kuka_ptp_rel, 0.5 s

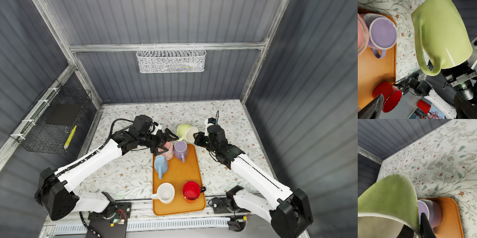R joints 27 58 41 -13 -3 42, 297 -140 202, 73 44 -52, 6 -80 -59, 6. L joints -41 79 66 -30 31 -69, 233 -9 234, 14 -80 -59, 17 -56 81, 90. Camera -142 -37 874, 64 -2 -77, -4 -100 -1

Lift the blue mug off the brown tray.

R: PTP_REL {A1 0.08, A2 -0.09, A3 0.18, A4 -0.44, A5 -0.12, A6 0.03}
R: GRIP(0.0)
L: PTP_REL {A1 -13.37, A2 5.44, A3 7.34, A4 -21.33, A5 -29.90, A6 4.51}
L: GRIP(90.8)
